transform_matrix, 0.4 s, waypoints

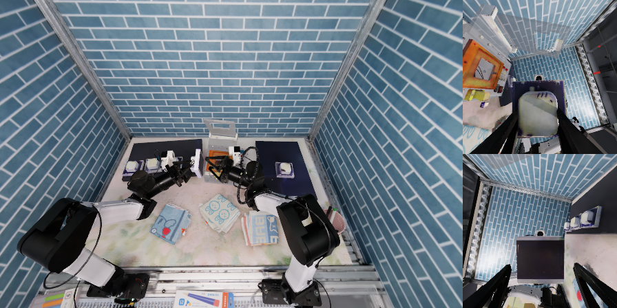R 382 1 240, 36 93 8, 23 0 -97, 93. L 375 69 238, 56 -82 13, -23 0 97, 51. Camera -30 -91 800, 64 1 -77, 3 -100 1
right matrix: 0.903 0.232 0.362 0.382 -0.372 -0.002 0.928 0.001 0.216 -0.973 0.084 0.240; gripper: 0.093
left matrix: 0.798 -0.225 0.559 0.375 0.574 0.002 -0.819 0.069 0.183 0.974 0.131 0.238; gripper: 0.051

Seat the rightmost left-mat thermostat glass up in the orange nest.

right matrix: 0.908 0.218 0.357 0.382 -0.364 -0.006 0.931 0.005 0.205 -0.976 0.074 0.237; gripper: 0.094
left matrix: 0.799 -0.222 0.559 0.375 0.573 -0.002 -0.819 0.069 0.183 0.975 0.126 0.237; gripper: 0.010
